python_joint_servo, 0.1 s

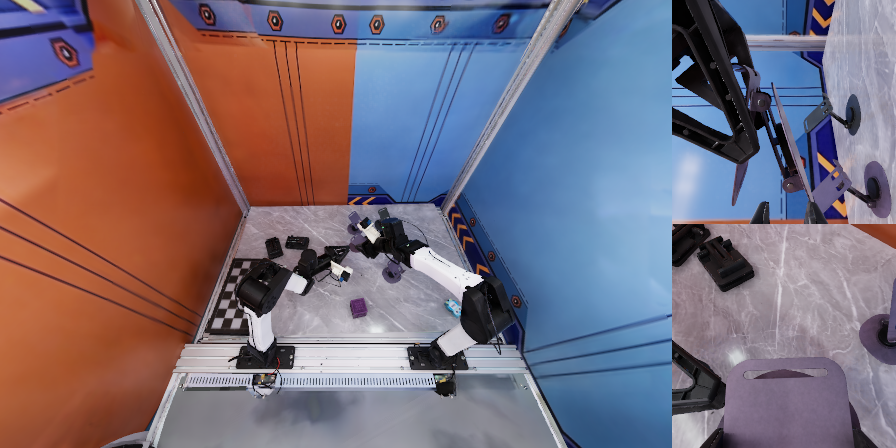R joints 27 92 66 -15 -16 -11, 383 -52 175, 52 60 -61, 74 -67 -2, 59. L joints -29 109 38 69 27 91, 367 13 149, 55 -83 -1, -1 1 -100, 18. Camera -114 55 885, 64 0 -76, 0 -100 0
right.servo_j([0.472, 1.610, 1.159, -0.255, -0.280, -0.199])
right.gripper.move(0.059)
left.servo_j([-0.500, 1.896, 0.664, 1.207, 0.478, 1.584])
left.gripper.move(0.018)

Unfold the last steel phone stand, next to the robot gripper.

right.servo_j([0.472, 1.620, 1.164, -0.272, -0.257, -0.202])
right.gripper.move(0.042)
left.servo_j([-0.495, 1.897, 0.663, 1.202, 0.468, 1.583])
